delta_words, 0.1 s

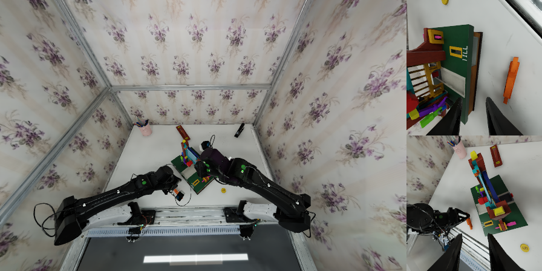R -17 575 296, -52 70 49, 85 36 39, 36. L -151 775 287, 47 82 33, -56 57 -61, 34. Camera 883, 0 76 65, 100 0 0

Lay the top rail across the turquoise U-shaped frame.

R right 0 open 1 L left 19 down 8 near 21 tipnear 10 ccw 1 tipleft 13 close 1
